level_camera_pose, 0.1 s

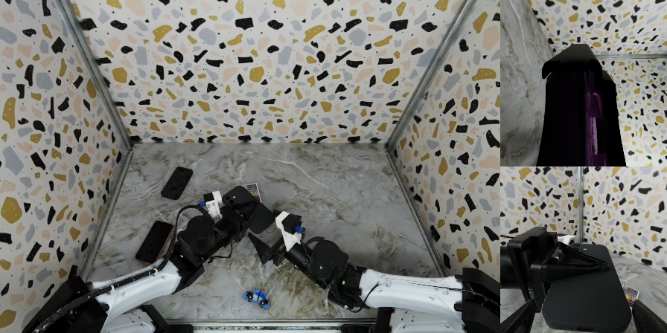R 48 647 356, -71 2 70, 70 0 71, 92. L 17 646 413, 71 2 70, 1 -100 2, 9. Camera 889, 1 76 65, 100 -1 0
R512662339429502570570500571092 L504662353571502570501400502009

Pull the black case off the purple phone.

R512662339429502570570500571087 L504661353571502570501400502000
